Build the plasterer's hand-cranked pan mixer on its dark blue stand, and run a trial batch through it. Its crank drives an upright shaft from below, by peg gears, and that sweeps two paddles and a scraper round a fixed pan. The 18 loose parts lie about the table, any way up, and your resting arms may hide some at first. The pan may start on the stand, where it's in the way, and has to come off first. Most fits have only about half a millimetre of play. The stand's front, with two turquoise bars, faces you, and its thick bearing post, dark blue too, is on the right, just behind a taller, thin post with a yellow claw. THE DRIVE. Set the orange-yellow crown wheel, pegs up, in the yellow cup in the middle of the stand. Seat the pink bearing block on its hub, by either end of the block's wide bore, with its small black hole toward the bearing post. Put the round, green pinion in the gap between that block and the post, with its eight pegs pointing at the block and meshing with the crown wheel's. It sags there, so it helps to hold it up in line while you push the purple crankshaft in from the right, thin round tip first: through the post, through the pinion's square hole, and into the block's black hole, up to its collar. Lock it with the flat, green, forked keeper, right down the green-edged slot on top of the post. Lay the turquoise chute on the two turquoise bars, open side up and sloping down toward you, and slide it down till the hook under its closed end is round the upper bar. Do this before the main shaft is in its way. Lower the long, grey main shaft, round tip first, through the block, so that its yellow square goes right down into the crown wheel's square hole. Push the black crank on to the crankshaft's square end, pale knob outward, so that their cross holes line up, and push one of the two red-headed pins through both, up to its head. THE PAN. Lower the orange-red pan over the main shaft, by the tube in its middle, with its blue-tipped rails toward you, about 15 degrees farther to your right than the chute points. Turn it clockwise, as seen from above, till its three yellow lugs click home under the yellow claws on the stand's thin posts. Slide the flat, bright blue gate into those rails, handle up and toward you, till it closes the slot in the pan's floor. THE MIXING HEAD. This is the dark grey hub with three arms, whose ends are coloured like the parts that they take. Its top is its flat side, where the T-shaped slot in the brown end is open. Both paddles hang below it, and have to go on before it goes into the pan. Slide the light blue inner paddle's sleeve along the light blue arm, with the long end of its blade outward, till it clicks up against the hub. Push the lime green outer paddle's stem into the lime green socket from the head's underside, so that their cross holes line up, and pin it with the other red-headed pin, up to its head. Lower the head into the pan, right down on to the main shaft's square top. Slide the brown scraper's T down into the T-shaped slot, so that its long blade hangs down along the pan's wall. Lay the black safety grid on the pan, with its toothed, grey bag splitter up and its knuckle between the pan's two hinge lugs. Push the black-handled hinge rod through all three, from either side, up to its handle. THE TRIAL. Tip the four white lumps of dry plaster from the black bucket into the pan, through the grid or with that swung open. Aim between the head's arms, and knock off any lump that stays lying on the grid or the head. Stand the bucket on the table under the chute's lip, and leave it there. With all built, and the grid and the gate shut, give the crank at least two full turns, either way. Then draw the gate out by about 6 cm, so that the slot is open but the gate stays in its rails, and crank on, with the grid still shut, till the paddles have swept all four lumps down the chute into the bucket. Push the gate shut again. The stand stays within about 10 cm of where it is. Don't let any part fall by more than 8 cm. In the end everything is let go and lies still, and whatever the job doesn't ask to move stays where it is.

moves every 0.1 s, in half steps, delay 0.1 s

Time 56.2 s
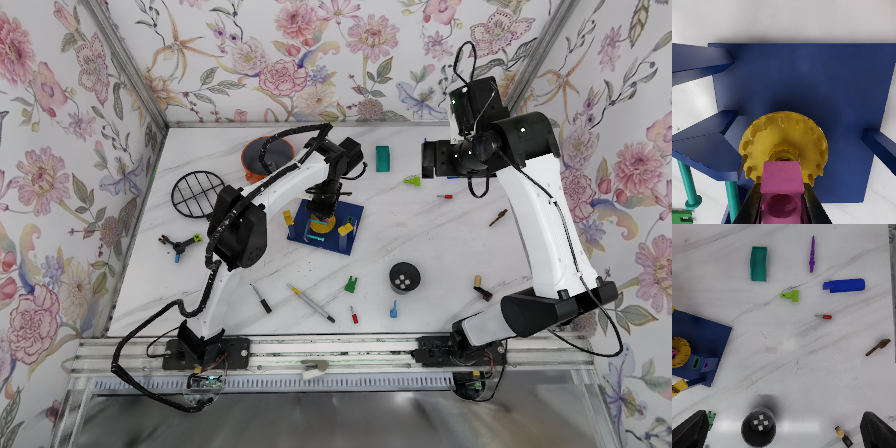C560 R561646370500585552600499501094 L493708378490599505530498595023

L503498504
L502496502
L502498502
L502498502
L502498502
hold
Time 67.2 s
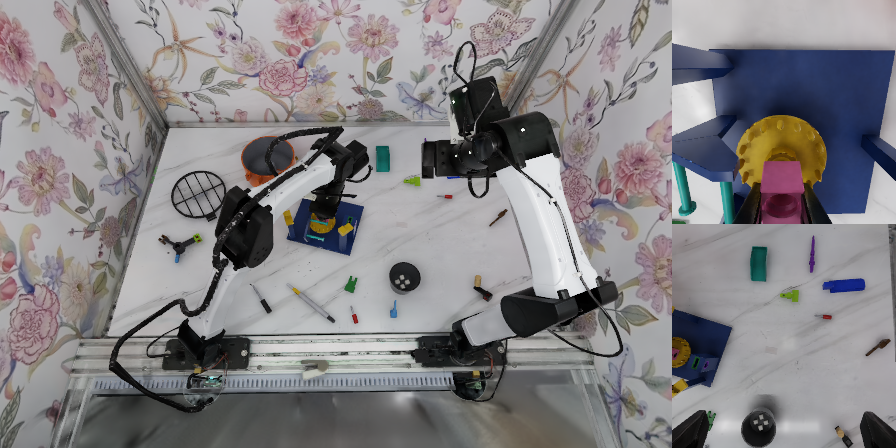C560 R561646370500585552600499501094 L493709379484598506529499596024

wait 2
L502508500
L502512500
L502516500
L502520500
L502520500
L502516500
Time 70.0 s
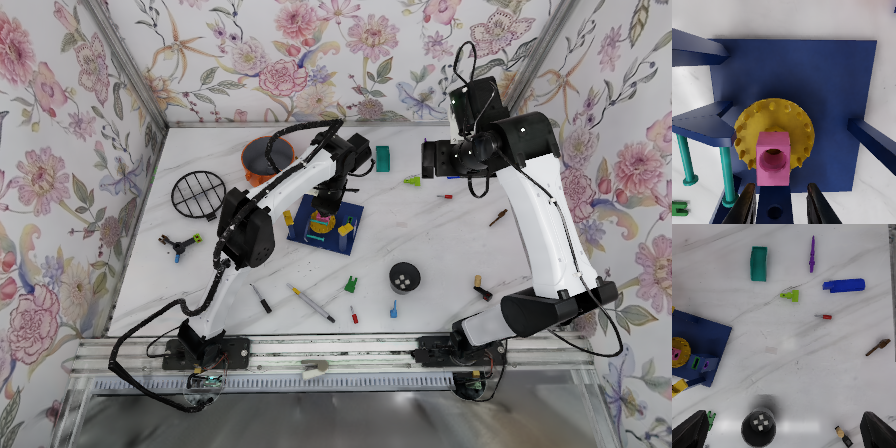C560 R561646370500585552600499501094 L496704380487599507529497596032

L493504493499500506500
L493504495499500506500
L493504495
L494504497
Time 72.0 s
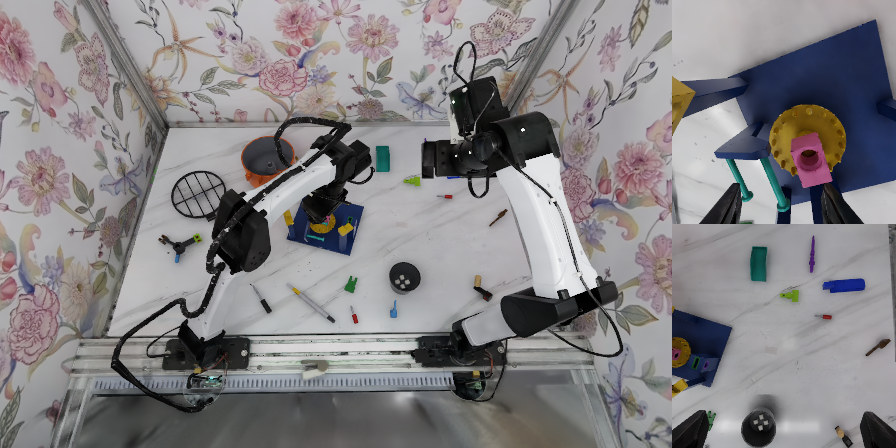C560 R561646370500585552600499501094 L490701373478597507565509575050

L461446477498606512500
L458456475496606517500
L456464475496606517500
L456468475494606517500
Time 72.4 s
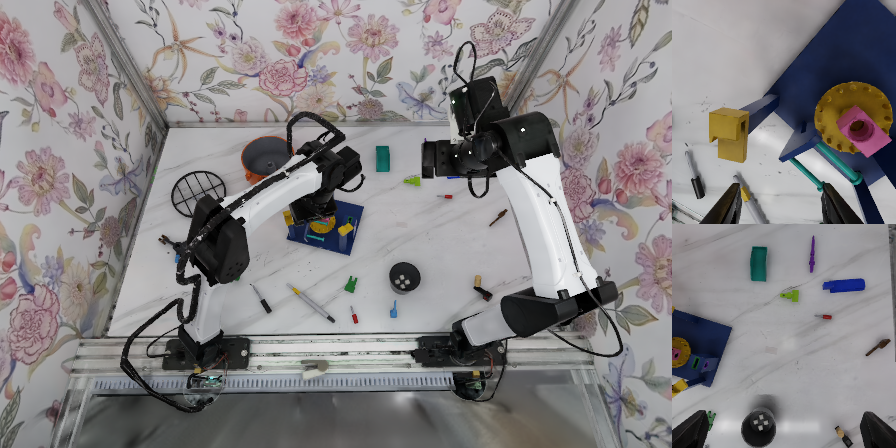C560 R561646370500585552600499501094 L482696367474596511591521535050

L454474476492606517500
L452478476492604517500
L450486474490604519500
L450490472491604521500
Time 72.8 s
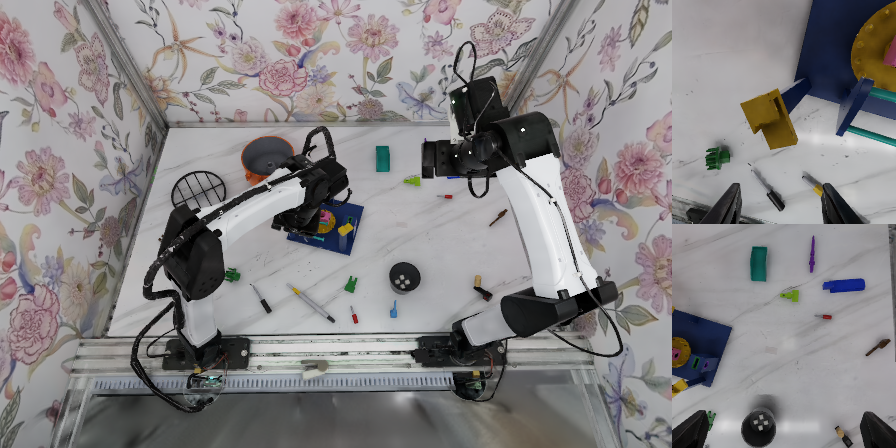C560 R561646370500585552600499501094 L473696360470594514595531492050

L448498475489604522500
L448504475489602522500
L446510475487602522500
L445516477485600524500
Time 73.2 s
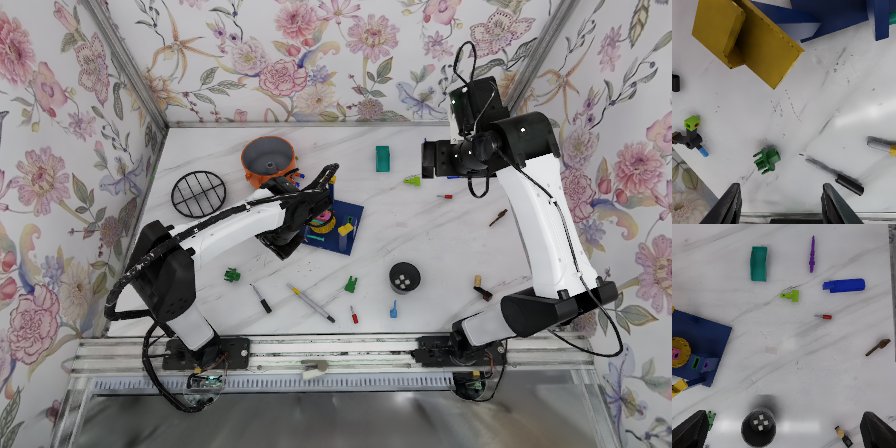C560 R561646370500585552600499501094 L461698351464592518570539440050

L443524477483600524500
L441532478483598524500
L443538479483594524500
L447540483483588524500
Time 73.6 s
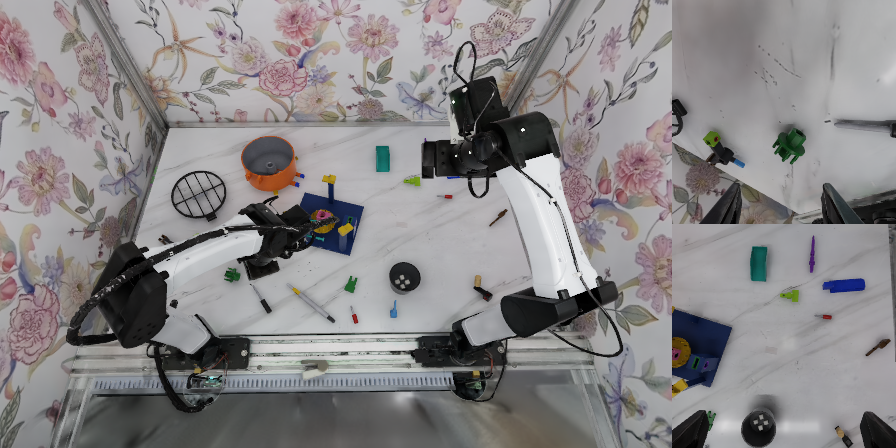C560 R561646370500585552600499501094 L450704344460589521534536413050

L457542492486578520500
L463542497490566515500
L477536509495550509500
L488530518501536504500
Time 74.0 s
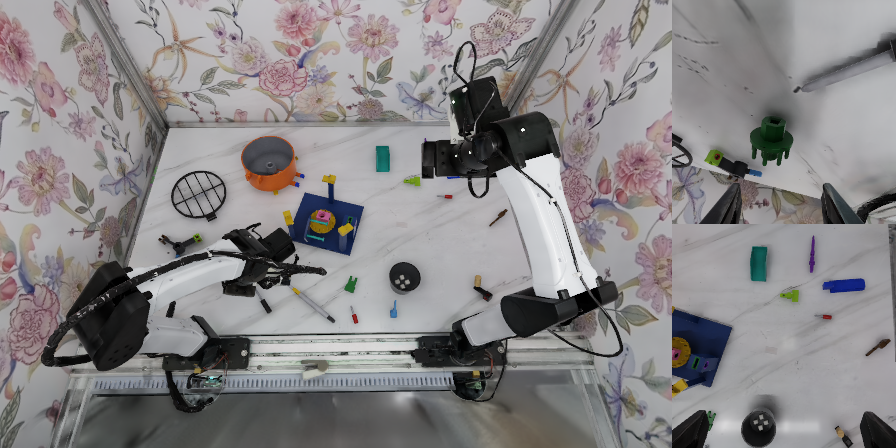C560 R561646370500585552600499501094 L439713337457587525489523403050

L501514524506522497500
L509504523509514495500
L513496522511508492500
L511494521511504492500
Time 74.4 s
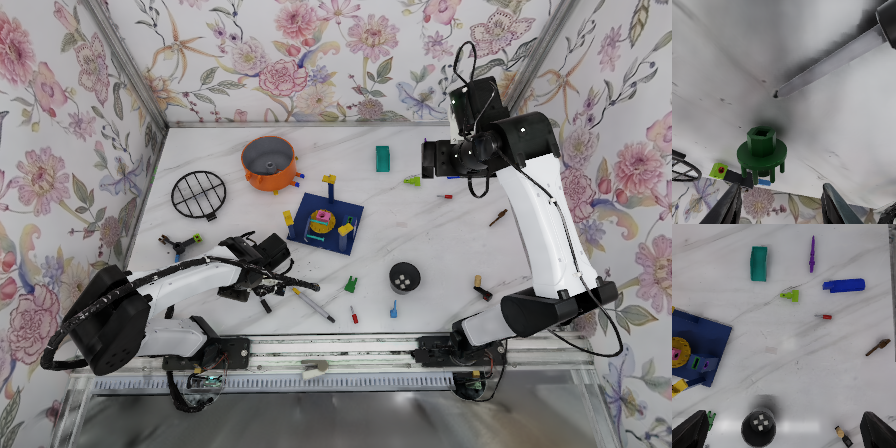C560 R561646370500585552600499501094 L437717337457586527478519404050

L508496517509502493500
L508496515509502493500
L506496511507500493500
L505498507505500495500
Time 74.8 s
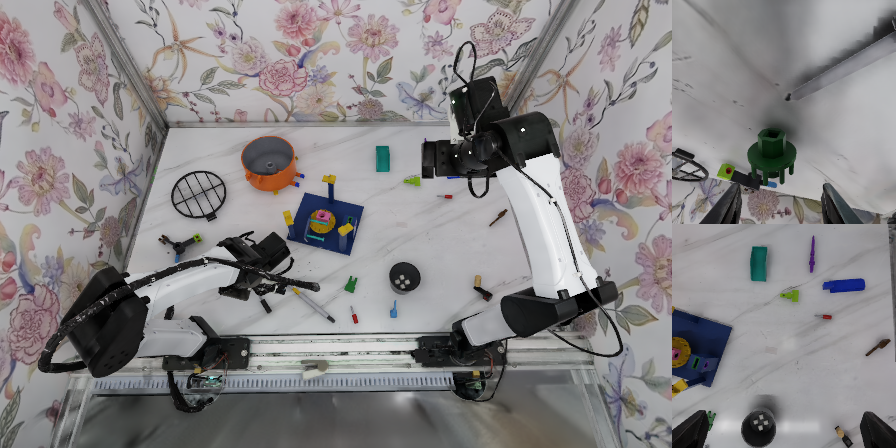C560 R561646370500585552600499501094 L438716338459586530477522405050

L503500504
hold
hold
hold
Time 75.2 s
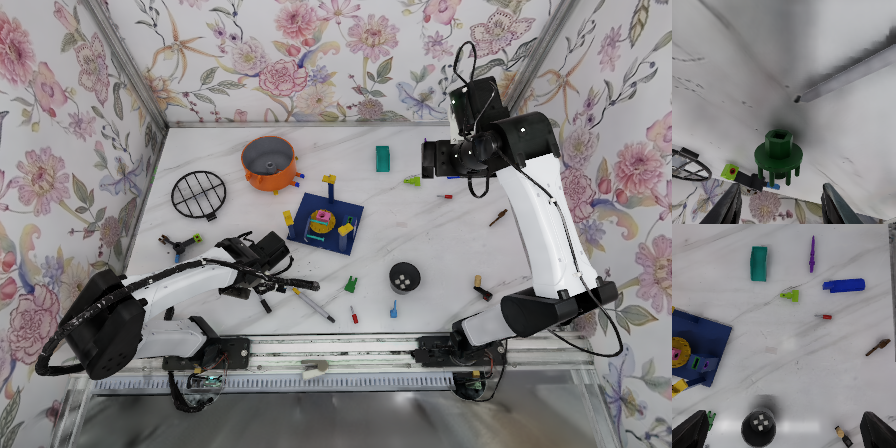C560 R561646370500585552600499501094 L438716339460586532477524406050

hold
L508484499499494496500
L516468498501486492500
L521450505506468481500
L524440513508452471500
L518440516509436460500
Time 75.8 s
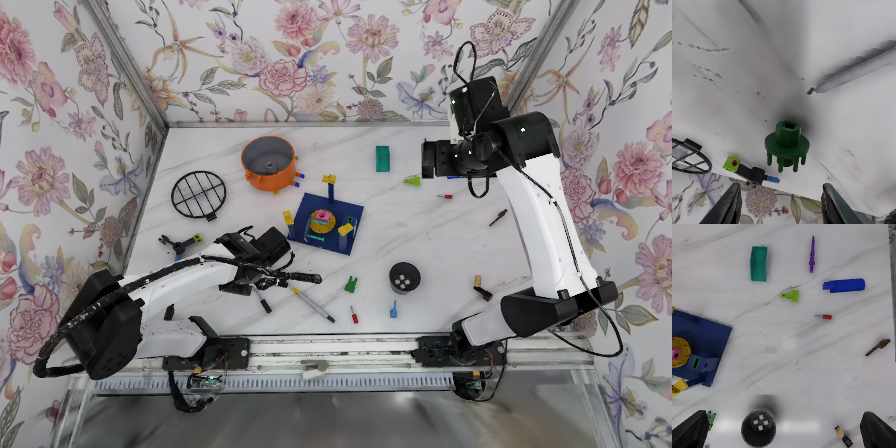C560 R561646370500585552600499501094 L440712341461587532485528405050

L510442515508426457500
L506444517508420455500
L507446519510418452500
L503446524510418450500
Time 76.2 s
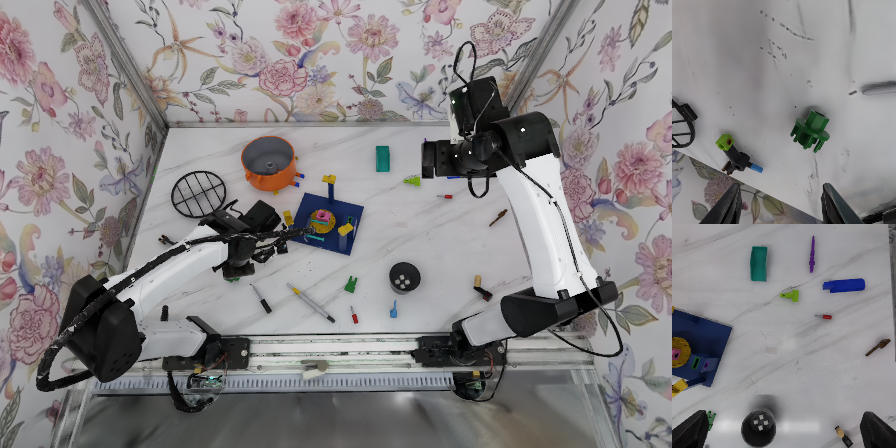C560 R561646370500585552600499501094 L439702345468591526525535410050

L501448526510418450500
L500448528512418450500
L498446533512418450500
L495446535514420450500
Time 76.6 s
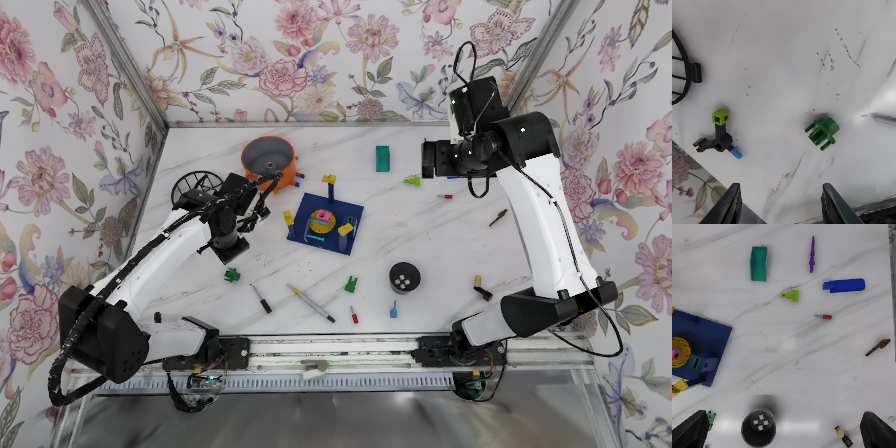C560 R561646370500585552600499501094 L436695350477595522562532429050

L491444538514420450500
L489444536514426452500
L487446536514430454500
L490452532515440460500
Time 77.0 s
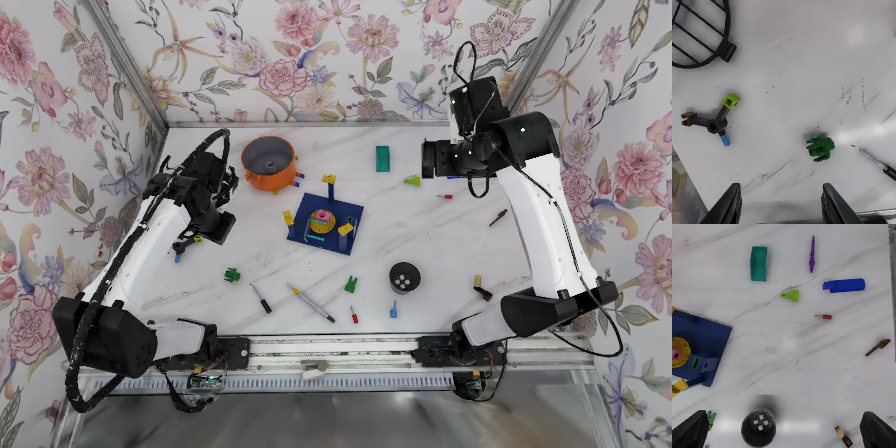C560 R561646370500585552600499501094 L430685356488596524593519469050

L493458527513450464500
L501466522510462468500
L503470522509472475500
L508478517506484481500
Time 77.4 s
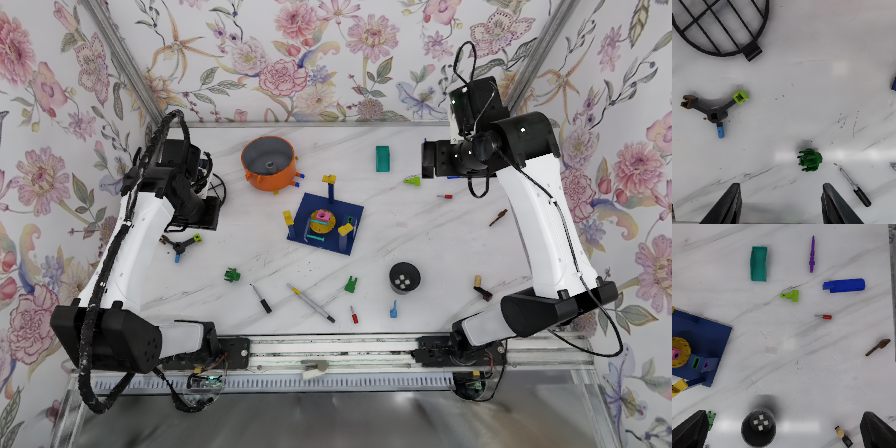C560 R561646370500585552600499501094 L426680359494596528600508495050

L514484514504492485500
L516488512504496487500
L514488512505498489500
L512486513505498491500
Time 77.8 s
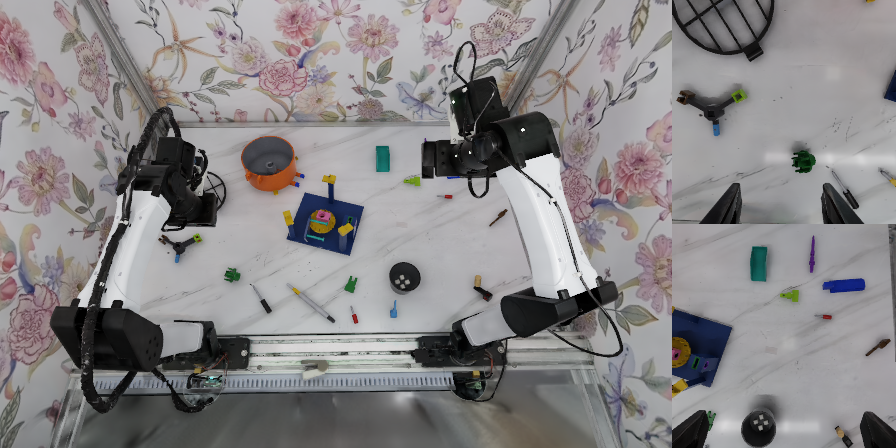C560 R561646370500585552600499501094 L426680359496596528600505500050

L512486513505500491500
L510488513503500494500
L507494509
L504498503
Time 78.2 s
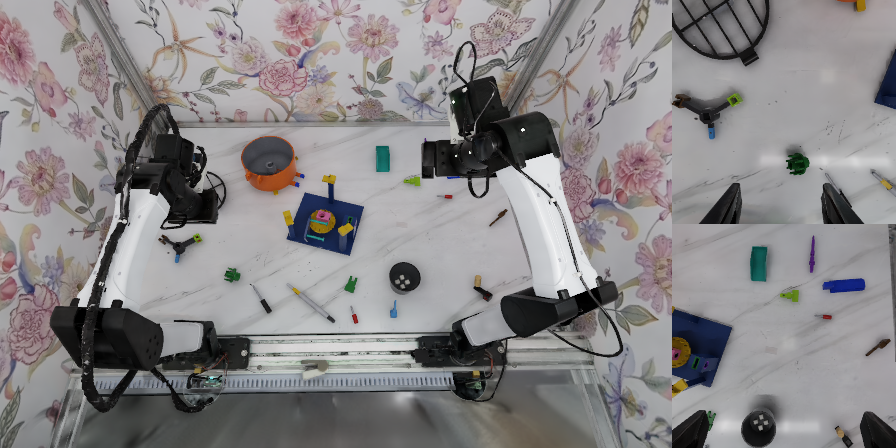C560 R561646370500585552600499501094 L427678360498595530600501501050

hold
hold
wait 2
L503492494499508504500
L508484487495514509500
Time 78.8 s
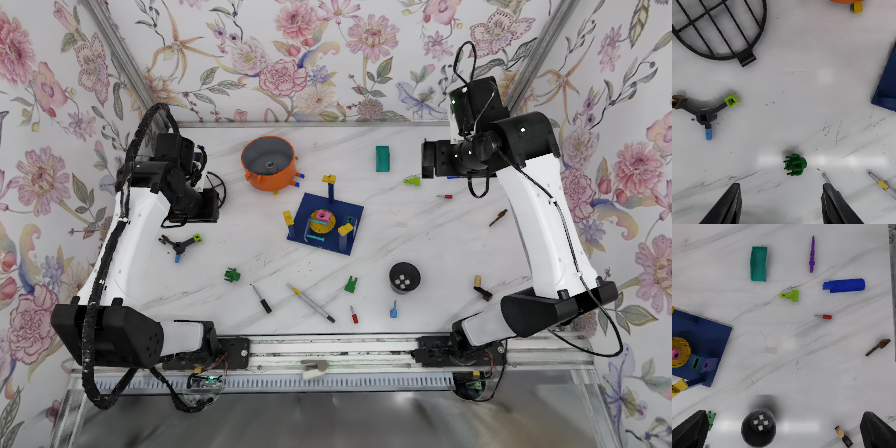C560 R561646370500585552600499501094 L428678360499595530600500501050

L519496477490534519500
L530514468486550528500
L531542460481566537500
L526556456477574543500
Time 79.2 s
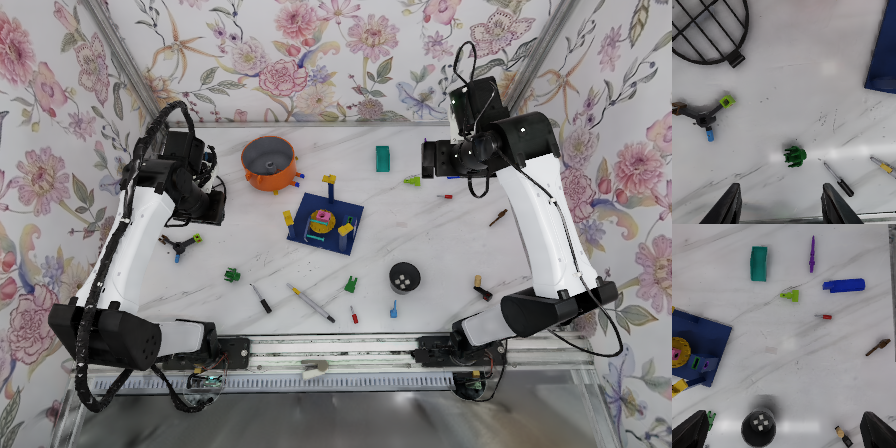C560 R561646370500585552600499501094 L433676358498596528599506485050

L520570453476578550500
L516568455479582551500
L509570460481582551500
L505568465482584551500
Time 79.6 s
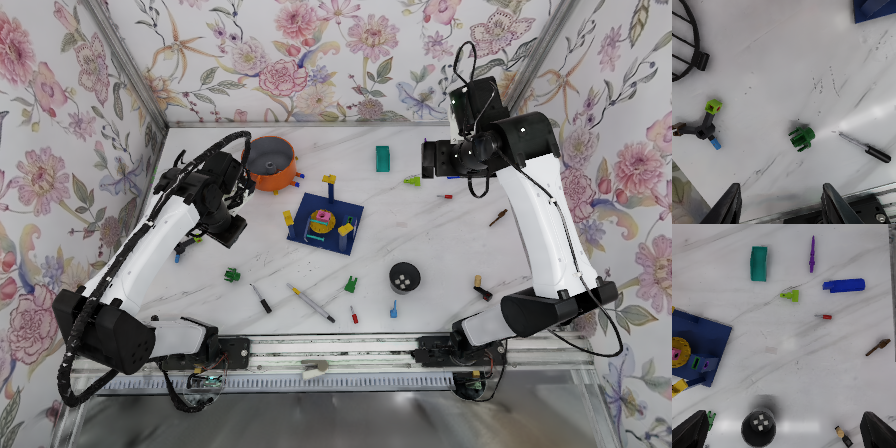C560 R561646370500585552600499501094 L439686351489598519582520446050

L502568469486584550500
L500566472486584550500
L494568473488584550500
L491568475488584550500
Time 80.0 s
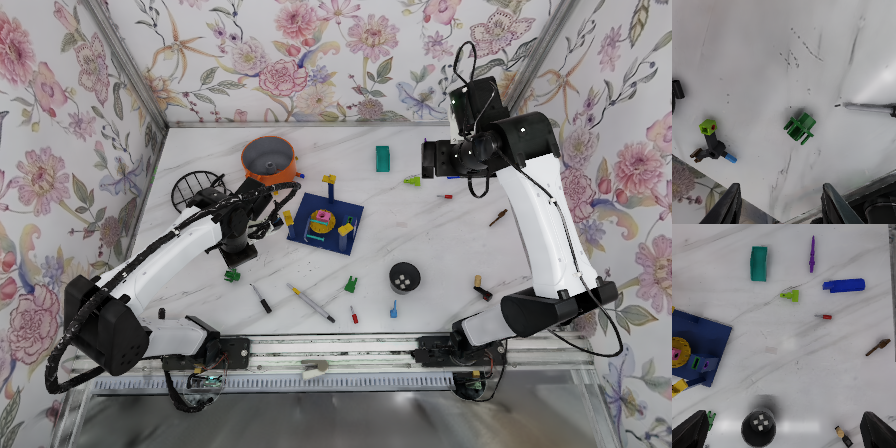C560 R561646370500585552600499501094 L442696345476595518546527415050

L485568476488580550500
L481564480490576546500
L478560487493566541500
L475560491495558537500
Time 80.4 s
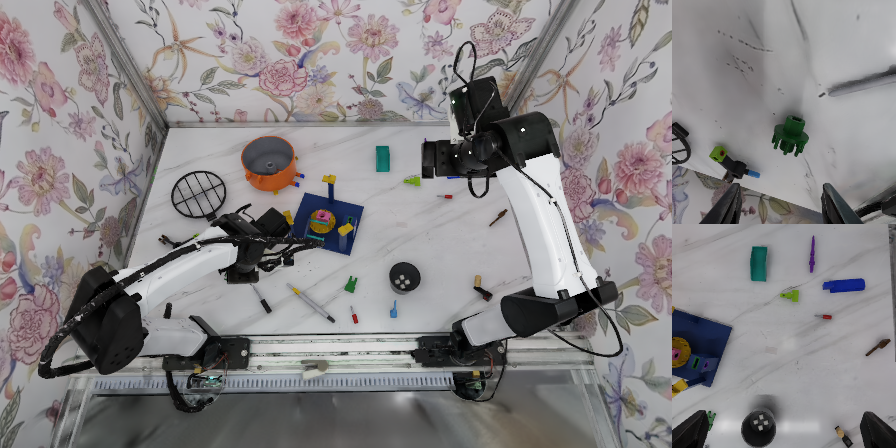C560 R561646370500585552600499501094 L443707340465591523504526403050

L473550497498542529500
L474544501499530522500
L480526505502520516500
L482516502502512514500
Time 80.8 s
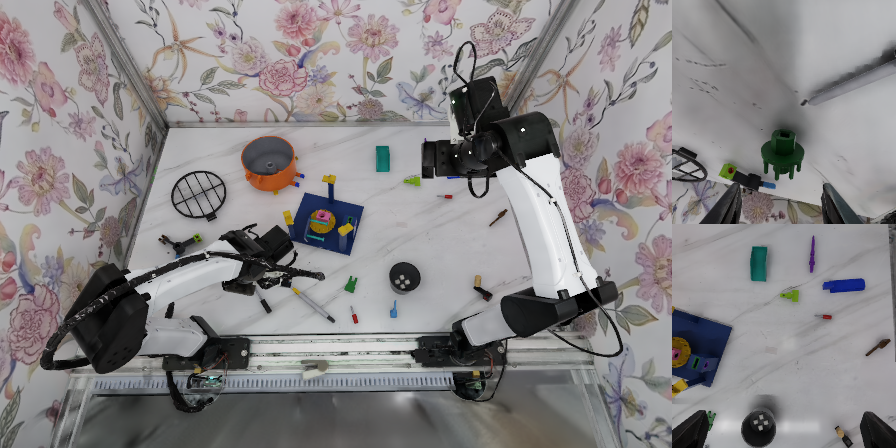C560 R561646370500585552600499501094 L441714339462588528482523404050

L484510500502508512500
L483510496500506512500
L481510494498506512500
L479510493498504512500
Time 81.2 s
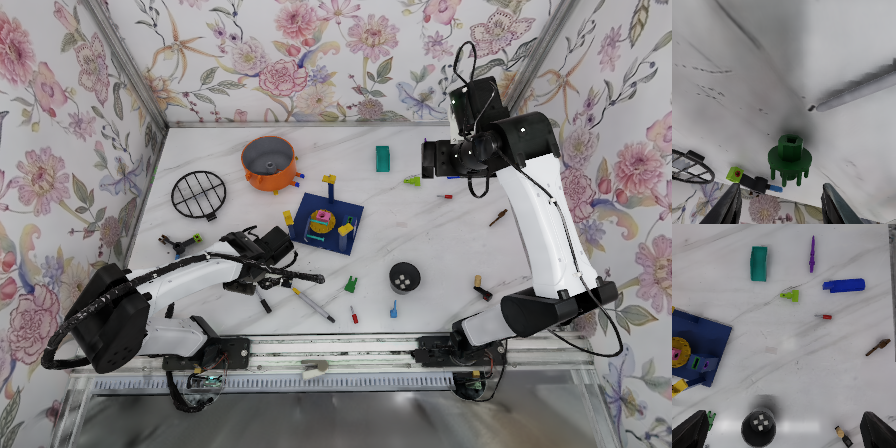C560 R561646370500585552600499501094 L441715341462587531480525405050

L483508492497504510500
L489504495499502508500
L496500499
hold
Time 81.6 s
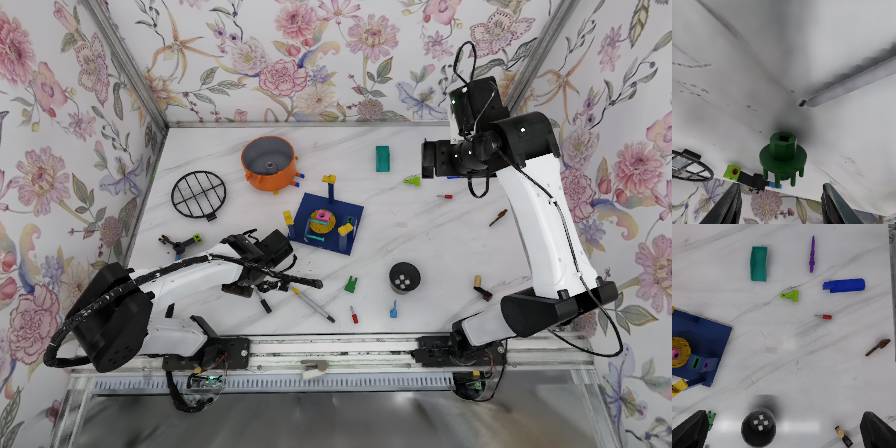C560 R561646370500585552600499501094 L439716340459586531477523405050

hold
hold
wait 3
L494512501498500500507
L489526506498500500507
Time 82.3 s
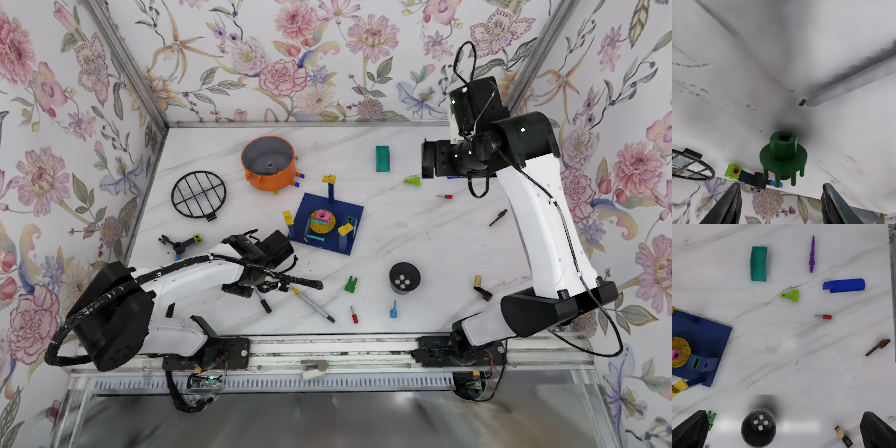C560 R561646370500585552600499501094 L439716340458585531476523406052

L483538510
L482542516
L489538522503502496500
L493534525505502493500
